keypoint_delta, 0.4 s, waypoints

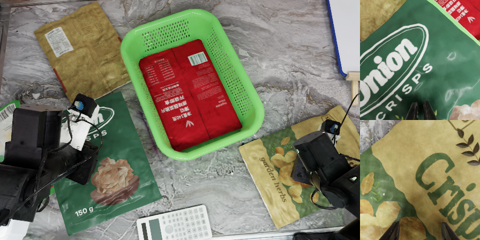R 303 809 177, 10 91 41, 96 1 -27, 44. L -193 650 175, 18 88 45, 92 1 -39, 5. Camera 835, -1 94 34, 100 1 0

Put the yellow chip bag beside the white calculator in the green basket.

R502505502545500487461499509 L523502526494499503503499498
